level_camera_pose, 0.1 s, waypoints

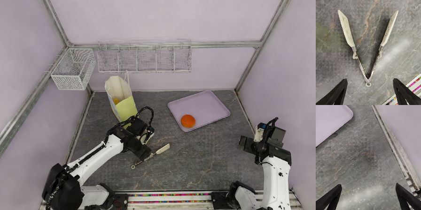R 463 730 341, 21 83 53, 93 0 -36, 96. L -87 768 338, 21 96 20, 73 -2 -68, 83. Camera 881, 0 77 64, 100 0 0
R616682335521583553593500464096 L478692334521596520573498432083

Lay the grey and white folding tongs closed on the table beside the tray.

R616683335520582553593500464096 L477692333519596519573499432084
